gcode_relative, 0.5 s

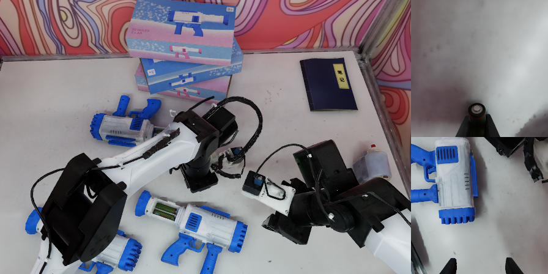R 208 -163 138, 19 41 -89, 90 -43 0, 45. L 331 -16 13, -1 1 -100, -93 -36 0, 13. Camera 20 -17 795, 49 -3 -87, -3 -100 2

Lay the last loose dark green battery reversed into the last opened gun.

T1 G91 G1 X0.0 Y0.0 Z0.0 A0.0 B0.0 C0.0 S45.2
T2 G91 G1 X-7.2 Y17.9 Z67.5 A0.1 B0.1 C-2.6 S0.0
